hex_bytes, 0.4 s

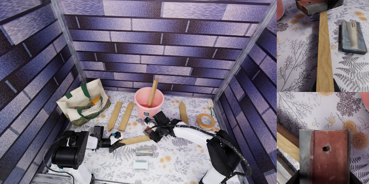R 106 819 416, -32 91 28, 65 -1 76, 62. L -96 859 372, 88 44 19, 21 0 -98, 18. Camera 885, 0 71 70, 100 -1 0

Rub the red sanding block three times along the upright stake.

8D271E84881F8478C08B8800800800800800800FFF
